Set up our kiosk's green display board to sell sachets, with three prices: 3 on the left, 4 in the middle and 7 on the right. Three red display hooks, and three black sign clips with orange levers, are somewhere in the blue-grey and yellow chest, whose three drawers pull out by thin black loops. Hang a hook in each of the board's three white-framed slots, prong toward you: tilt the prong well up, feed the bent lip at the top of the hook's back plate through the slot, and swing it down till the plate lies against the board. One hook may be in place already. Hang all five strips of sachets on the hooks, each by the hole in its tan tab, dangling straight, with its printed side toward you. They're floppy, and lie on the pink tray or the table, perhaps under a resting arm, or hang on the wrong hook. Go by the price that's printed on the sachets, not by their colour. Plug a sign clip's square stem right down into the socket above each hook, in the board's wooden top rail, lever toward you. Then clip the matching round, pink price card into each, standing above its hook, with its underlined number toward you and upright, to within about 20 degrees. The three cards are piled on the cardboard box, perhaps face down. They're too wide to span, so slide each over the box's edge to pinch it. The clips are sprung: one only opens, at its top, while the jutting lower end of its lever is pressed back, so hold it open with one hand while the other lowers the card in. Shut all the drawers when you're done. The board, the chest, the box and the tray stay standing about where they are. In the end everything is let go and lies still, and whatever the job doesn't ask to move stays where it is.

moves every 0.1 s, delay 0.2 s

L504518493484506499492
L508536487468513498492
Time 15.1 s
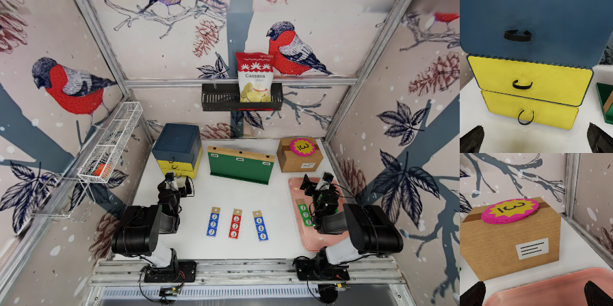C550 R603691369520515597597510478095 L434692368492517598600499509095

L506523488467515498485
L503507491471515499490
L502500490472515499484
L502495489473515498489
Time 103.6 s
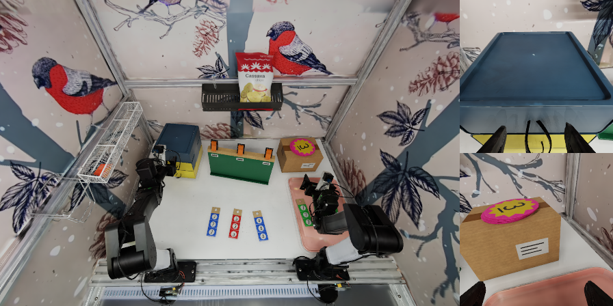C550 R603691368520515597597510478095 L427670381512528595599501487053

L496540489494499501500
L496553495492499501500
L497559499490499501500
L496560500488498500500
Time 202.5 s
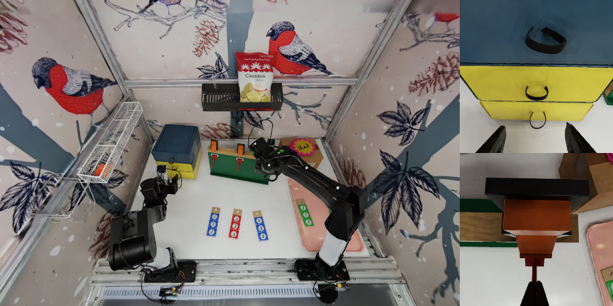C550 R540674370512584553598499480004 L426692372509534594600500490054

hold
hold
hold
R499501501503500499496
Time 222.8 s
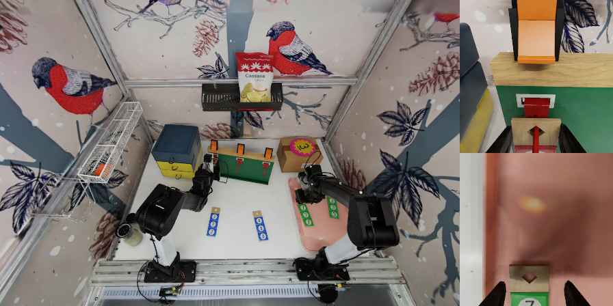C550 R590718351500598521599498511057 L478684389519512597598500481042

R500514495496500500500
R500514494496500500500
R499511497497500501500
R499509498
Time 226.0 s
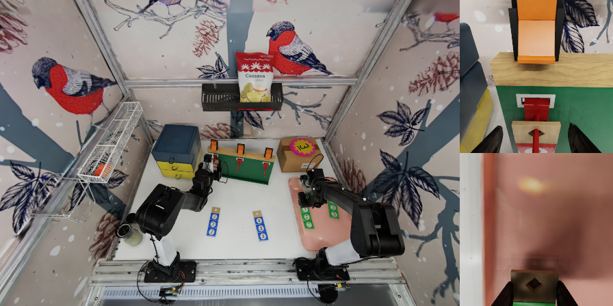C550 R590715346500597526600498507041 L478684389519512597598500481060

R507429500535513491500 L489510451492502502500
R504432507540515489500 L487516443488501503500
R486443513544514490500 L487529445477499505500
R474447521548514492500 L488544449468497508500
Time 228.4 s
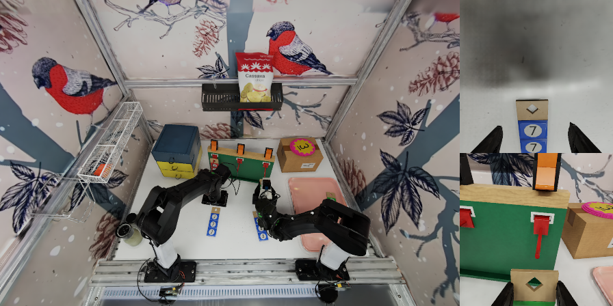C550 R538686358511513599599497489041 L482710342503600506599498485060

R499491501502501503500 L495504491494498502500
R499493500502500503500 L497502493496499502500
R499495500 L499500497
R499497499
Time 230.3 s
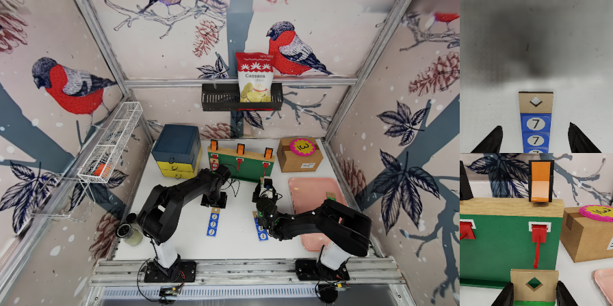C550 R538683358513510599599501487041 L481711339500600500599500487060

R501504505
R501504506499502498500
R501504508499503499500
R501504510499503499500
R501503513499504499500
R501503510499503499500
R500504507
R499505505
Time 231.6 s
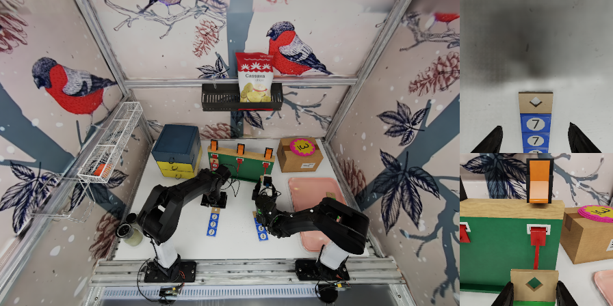C550 R538683361515510598599501485041 L481711340500600500599500487060

hold
hold
hold
hold
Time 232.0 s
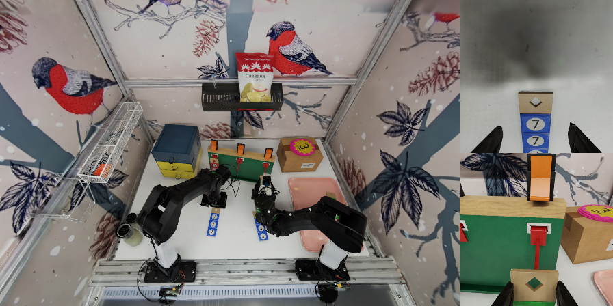C550 R538684361516511598599500484041 L481711340500600500599500487060

R500500503500501500500
R501500505500502500500
R501500506
R502502506500502500500
R502503507500503500500
R502503507
R502502508
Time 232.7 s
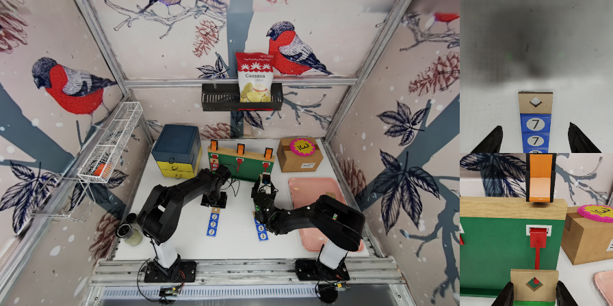C550 R539684363518511598598499482041 L481711340500600500599500487060

R503501507501502500500
R502500508501503500500
R501499509501503501500
R501498506
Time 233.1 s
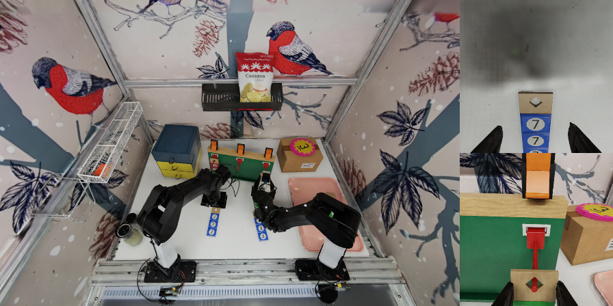C550 R539686366520511597598499480041 L481711340500600500599500487060

R502499506
R503500506500502500500
R502501508
R502501509501503500500
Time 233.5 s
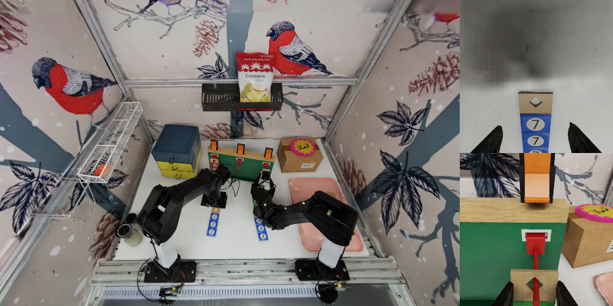C550 R540685368522511597597500478041 L481711340500600500599500487060

R502501509
R501500507
R501499506501502500500
R501499507
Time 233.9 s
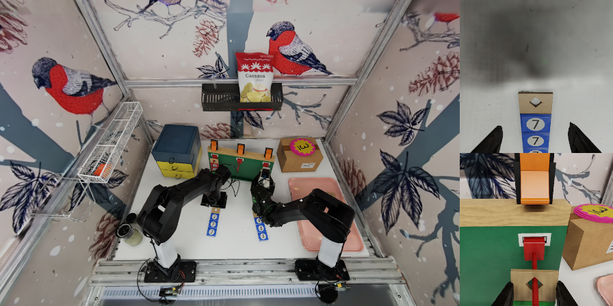C550 R540686371525511596597500475041 L481711340500600500599500487060

R502499509501502500500
R502499509501502500500
R501499509501502500500
R501499507
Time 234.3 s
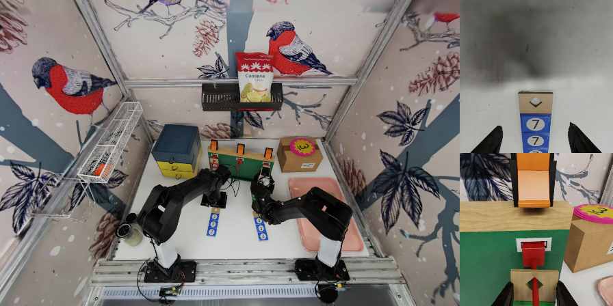C550 R541686374527510596596501472041 L481711340500600500599500487060

R501499504
hold
hold
hold
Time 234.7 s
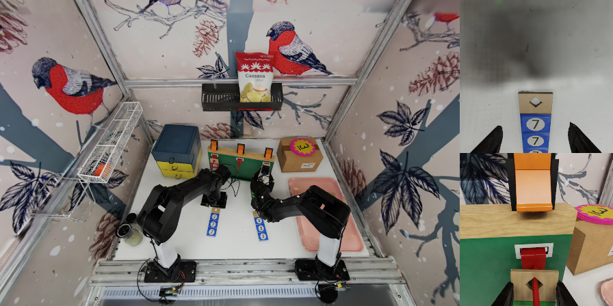C550 R541686376528510595596501471041 L481711340500600500599500487060

hold
hold
hold
hold
hold
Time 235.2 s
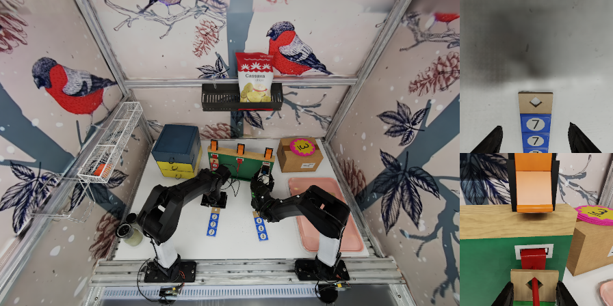C550 R541686376529510595596501471041 L481711340500600500599500487060

hold
hold
L503508504502500498500
L505515508504500497500
L505517508504500497500
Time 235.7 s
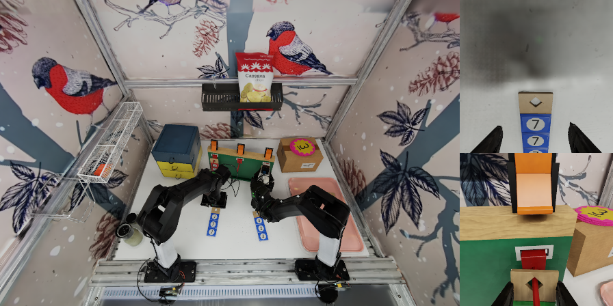C550 R541686376528510595596501471041 L481711340500600500599500487060

L501520502
L499519498500500500500
L498518496
L497515495
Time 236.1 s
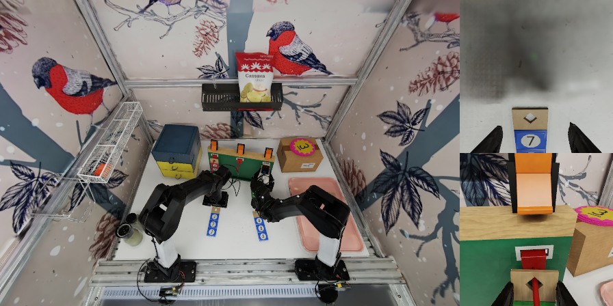C550 R541686376528510595596501471041 L483715342503600505599498487060

L496513493498500501500
L495512492497500502500
L494512490496500502500
L493513489496500502500
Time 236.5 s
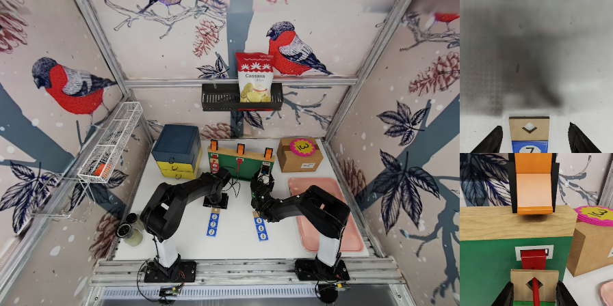C550 R541686376528510595596501471041 L483718342503600505599498487060

L493512489496500502500
L494510490497500502500
L495508492497500502500
L496506492
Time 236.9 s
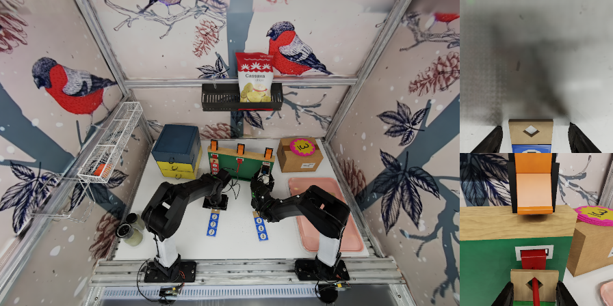C550 R541686376528510595596501471041 L482720341502600503599499487060

L495506493
L495505493
L495505493
L496505494
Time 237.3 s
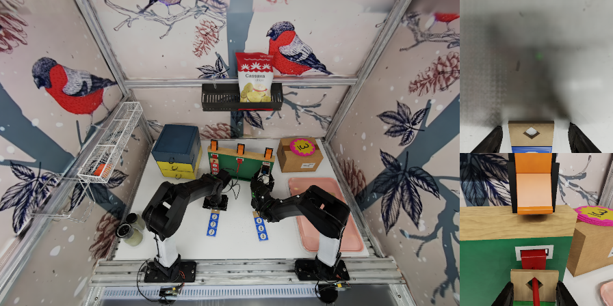C550 R541686376528510595596501471041 L482721341501600502599499487060

L497504495
L499502498
L499501498
L499501498
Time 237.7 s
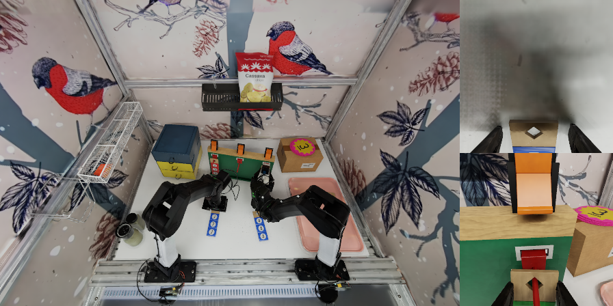C550 R541686376528510595596501471041 L481722340500600501599500487060

L499501498499500500476
L499501498499500500476
L499501498499500500486
L499501498499500500495
L500501498500500500495
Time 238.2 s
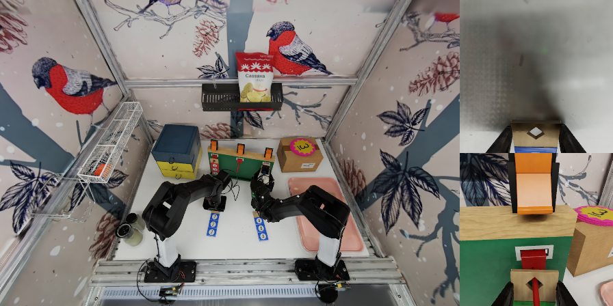C550 R541686376528510595596501471041 L481722340500600501599500487042

L499501498500500500495
L499501498500500500505
hold
L499501498
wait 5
R500500500500501500519 L496486498507499501500
R500500500500501500519 L493471497514498502500
R500500500500501500512 L490452494521497501500
L493434497528498500500
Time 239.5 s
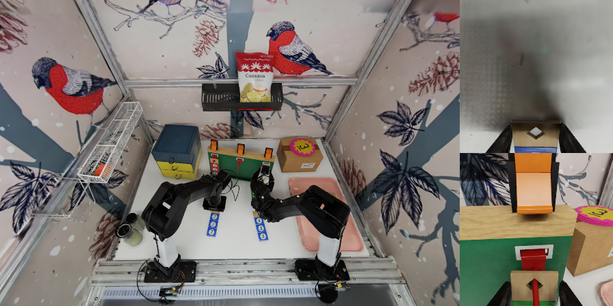C550 R541686376528510595596501471053 L480721339500600502599501487042

R497498485499497500500 L496424503533497497500
R493496469499492499500 L496424505534496497500
R494497450497490498500 L507427513538495494500
R493492441497488499500 L520428521542494491500
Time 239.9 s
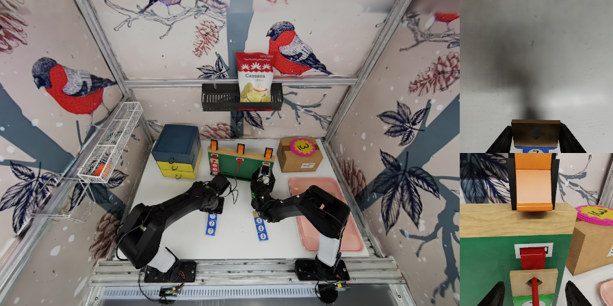C550 R541687374528511596596499472059 L479704335503596527599501486042

R501498443494491500500 L543435529546496486500
R510510447489494498500 L561439537549497482500
R524524462480495498500 L571448537548498482500
R535533473472495499500 L575451536546499482500
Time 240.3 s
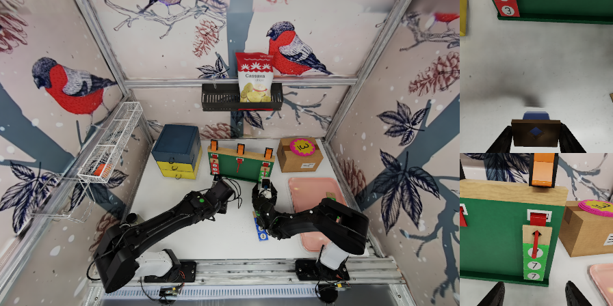C550 R539687356514516598599495487059 L488687337510581558599500483042

R546537480465493500500 L570457531542499483500
R552541480460491501500 L564458526539500485500
R555538480459490503500 L557456523537500485500
R552534481460488505500 L553455520535501486500
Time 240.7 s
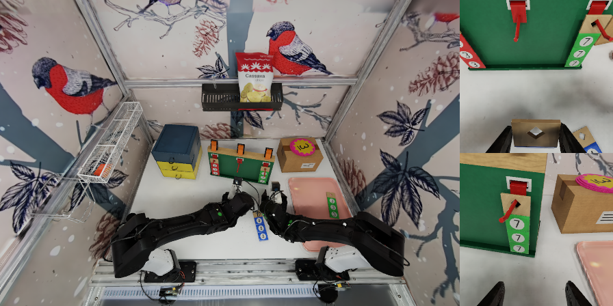C550 R550692350510537592599494492059 L510684342521555581597498476042

R550528484464489505500 L548459518532501487500
R545522487469487505500 L545463516530501488500
R543516490471488505500 L539473521524499490500
R544510494474488506500 L535478527519497491500
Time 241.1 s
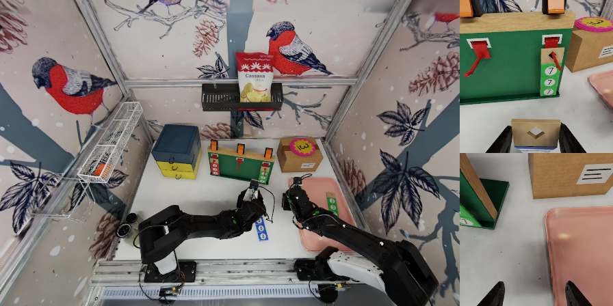C550 R573700348508567573600497491059 L526684347528531591595502470042

R551510497471490506500 L526477531512495490500
R557515498468492505500 L517476531508493490500
R561517499466494506500 L506474524506494491500
R562515500466496506500 L503475516505495492500
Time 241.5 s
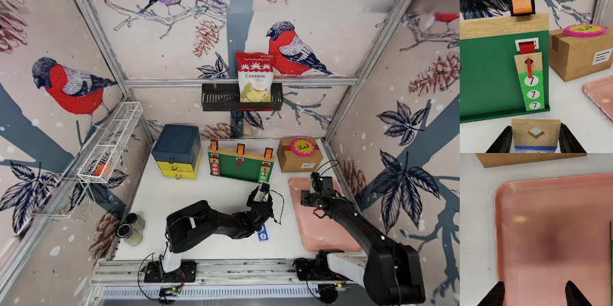C550 R595705348507586550599499487059 L537689352529521593595507469042

R557512503469497506500 L502478508504497493500
R552509505473499505500 L504478506504497493500
R542505512483500504500 L504478506504497493500
R537503518490502502500 L504478506504497493500
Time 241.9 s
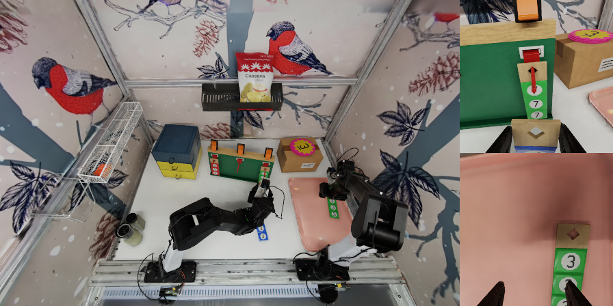C550 R620711353505598519598499482059 L537688356527520594596506472042

R521500510495500501500 L503482505504498494500
R508498503497499501500 L501488503503499496500
R498497494497498501500 L500493502502499497500
R497496494497498501500 L500496501
